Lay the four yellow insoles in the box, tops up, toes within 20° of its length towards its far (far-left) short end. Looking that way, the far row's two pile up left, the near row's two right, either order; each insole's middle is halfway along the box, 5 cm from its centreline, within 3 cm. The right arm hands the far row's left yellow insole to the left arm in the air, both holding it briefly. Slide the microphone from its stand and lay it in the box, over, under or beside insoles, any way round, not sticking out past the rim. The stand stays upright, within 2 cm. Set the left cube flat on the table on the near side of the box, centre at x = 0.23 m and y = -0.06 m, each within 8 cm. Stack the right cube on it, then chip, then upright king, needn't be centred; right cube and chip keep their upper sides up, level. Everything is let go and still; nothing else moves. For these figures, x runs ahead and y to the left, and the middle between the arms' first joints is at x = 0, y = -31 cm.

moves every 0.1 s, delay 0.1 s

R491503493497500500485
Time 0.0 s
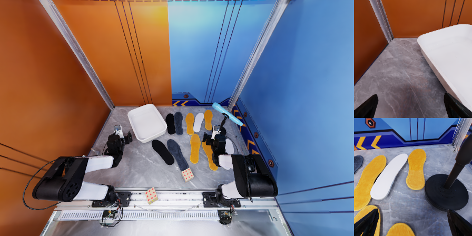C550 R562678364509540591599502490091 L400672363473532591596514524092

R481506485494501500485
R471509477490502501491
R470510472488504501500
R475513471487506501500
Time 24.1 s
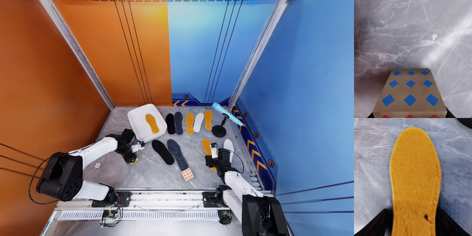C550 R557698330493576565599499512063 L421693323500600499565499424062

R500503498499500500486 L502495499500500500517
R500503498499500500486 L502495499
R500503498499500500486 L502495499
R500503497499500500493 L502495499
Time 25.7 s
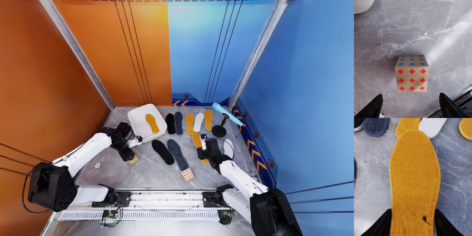C550 R539685339485577562597500523055 L421677323501600500565500424079

R477472523503501501490 L499502499
R469468527503499501490 L499502501
R476471523504500502490 L499502501
R477471523504501502490 L499502501
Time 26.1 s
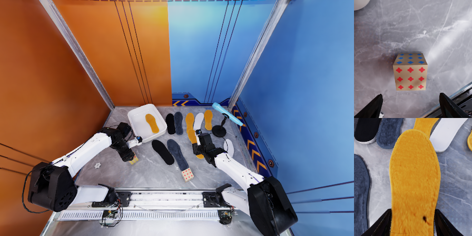C550 R530679344484576562597500526055 L421677322500600499565499424079

R475473522503500501490
R468470526503499501490
R475472522504500502490
R475475522504500502490
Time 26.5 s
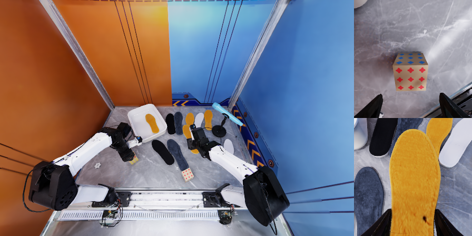C550 R523675349482576562596500528055 L421678322500600499565499424079

R473478523503500501490
R465477527503498501490
R473477522504499502490
R473479523504499502490
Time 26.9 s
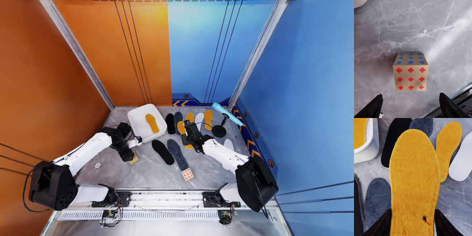C550 R512671356479576562595500531055 L421678322500600498565499424079

R471483524504499501490
R463484529504498501490
R470484523504499502490
R471484523504499502490
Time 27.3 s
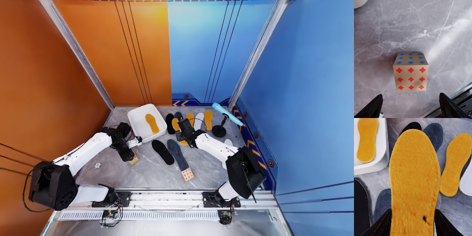C550 R502670362478575562594500534055 L421678322500600499565499424079

R469485525504499502490
R462486529504498502490
R470488523503498502490
R471488522503499502490
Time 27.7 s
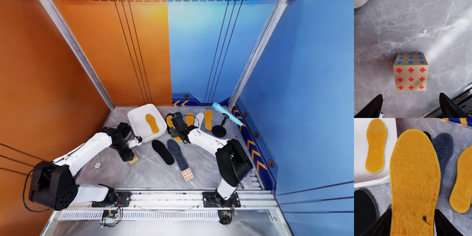C550 R493669368475574562593500537055 L421678322500600499565499424079

R469488524503499502490
R461487528504498502490
R469489521503498502490
R470490520503498502490
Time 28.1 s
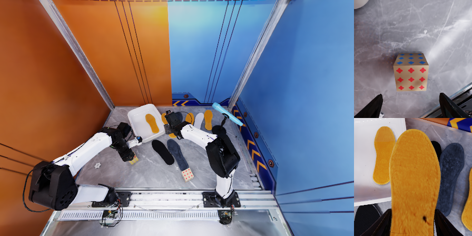C550 R482669375473573562592500540055 L421678323500600499565499424079

R469490522503498501490
R461489528503497502490
R469490521503498501490
R471491519502497501490
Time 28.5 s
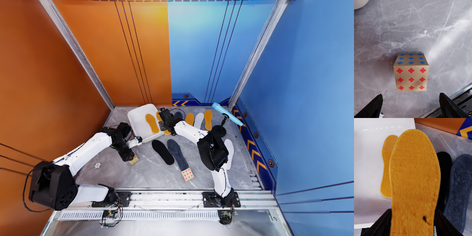C550 R472669381470572563591501542055 L421678323500600499565499424079

R470492520502497501490
R462491526502496501490
R470493518502497501490
R470498515501496500490
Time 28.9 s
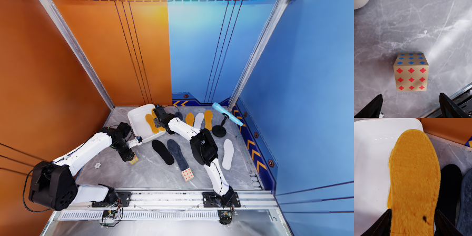C550 R462668389468570563590501544055 L421678323500600499565499424079

R469502515500495500490
R462502523501495500490
R472503515501495500490
R483517507500496499490
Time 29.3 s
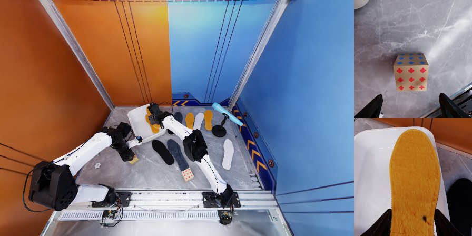C550 R453669395466569563589502546055 L421678323500600499565499424079

R490529503499496498490
R489531507500496500490
R489537509501497500490
R489532510502498501490
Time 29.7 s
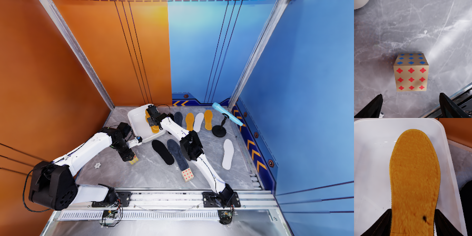C550 R451681395466573560587500549055 L421678323500600499565499424079

R489522511503498503490
R490511510504498503490
R491508509504498503490
R492506509504499503490
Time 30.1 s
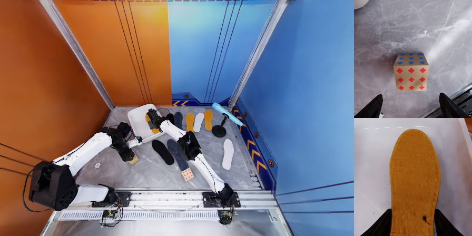C550 R449688397466573560587500549055 L421678323500600499565499424079

R492507509504499503490
R493509508503499502490
R494509507502499502490
R494507507502499502490
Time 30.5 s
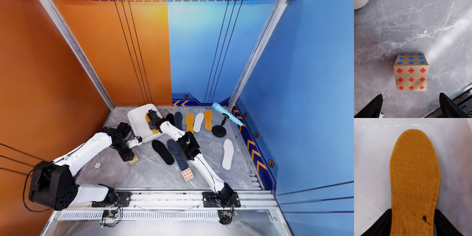C550 R449693397466572560587500549055 L421678323500600499565499424079

R493502508503499503490
R492499509504499503490
R492495509504499504490
R493495508504499503490
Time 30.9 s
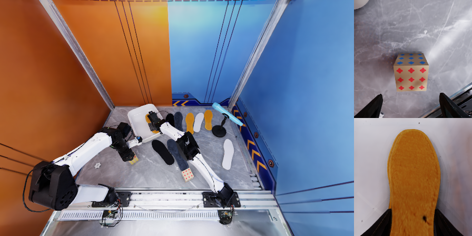C550 R449695398466573560587500549055 L421678323500600499565499424079

R494495507503499503490
R494495506503499503490
R494495506503499503490
R494495506503499503490
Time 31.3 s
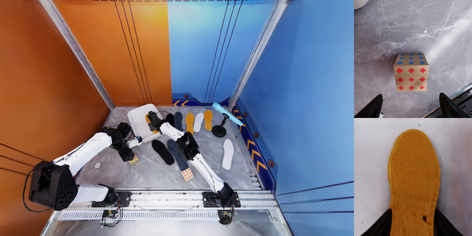C550 R448695398466572560587500549055 L421678323500600499565499424079

R495495505503499502490
R496496504
R498496502
R499496502
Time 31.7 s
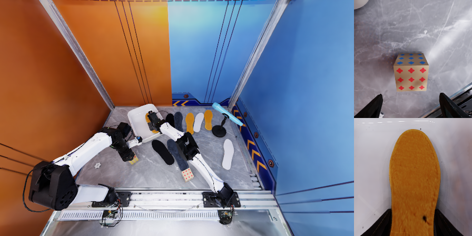C550 R447695399464570561587501550055 L421678323500600499565499424079

R500497501
R500498500
R500498500
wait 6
R500499500500500500514
R500499500500500500512
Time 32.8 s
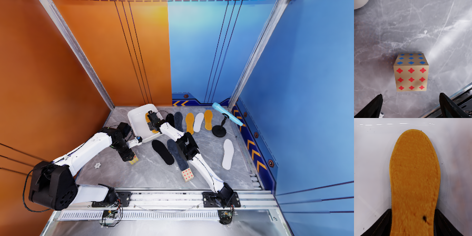C550 R447695399464570562586500550057 L421678323500600499565499424079

R500499500500500500509
hold
hold
hold
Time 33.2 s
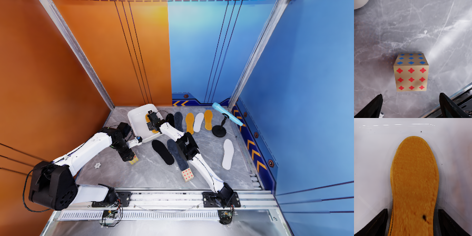C550 R447694400464570562586501550066 L421678323500600499565499424079

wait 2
R500487497
R500474495
R502458492
R504442489
R519432487499504500510
R533425485500509501510
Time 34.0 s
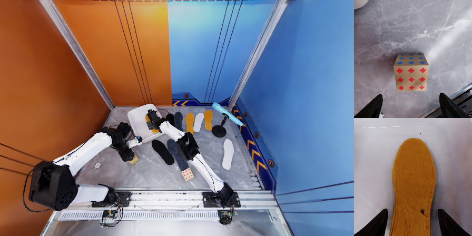C550 R448687398465572560586500550070 L421678323500600499565499424079

R544437486500511501506
R550458487499513500500
R553479492498513499500
R555494496497514499500
